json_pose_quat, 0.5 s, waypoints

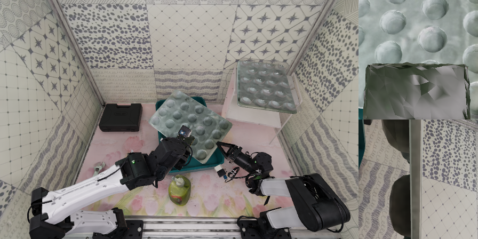R 300 -127 200, 62 78 7, -29 14 95, 4. L 232 47 306, 77 -38 -51, -52 -83 -18, 51. Camera -119 55 884, 64 0 -77, 0 -100 0
{"right": {"position": [0.300, -0.127, 0.200], "rotation": [0.351, 0.120, 0.670, 0.643], "gripper": 0.004}, "left": {"position": [0.232, 0.047, 0.306], "rotation": [0.061, 0.822, -0.281, 0.492], "gripper": 0.051}}

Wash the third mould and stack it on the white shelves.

{"right": {"position": [0.278, -0.135, 0.215], "rotation": [0.369, 0.047, 0.648, 0.664], "gripper": 0.000}, "left": {"position": [0.241, 0.042, 0.298], "rotation": [0.069, 0.818, -0.277, 0.500], "gripper": 0.047}}
